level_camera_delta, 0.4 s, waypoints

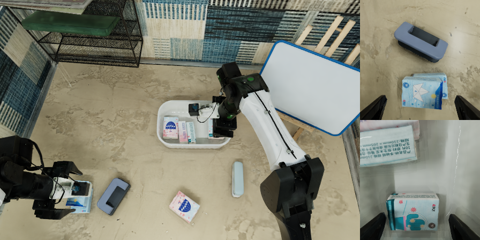R 117 713 323, -23 97 3, 5 -2 100, 88. L -300 665 93, 37 93 4, -6 7 -100, 91. Camera 762, -1 91 42, 100 1 0

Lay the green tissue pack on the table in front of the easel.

R495519496497499500499 L500500500500500500501
